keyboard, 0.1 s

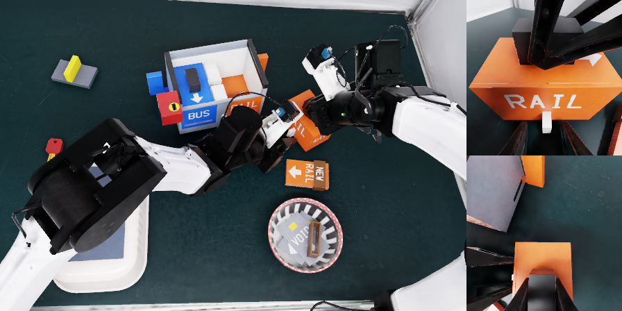R 216 631 416, -31 81 49, 85 0 53, 22. L 172 698 391, 77 39 50, 54 1 -84, 33. Camera 714, 8 90 44, 100 -9 0

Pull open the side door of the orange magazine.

R> x22
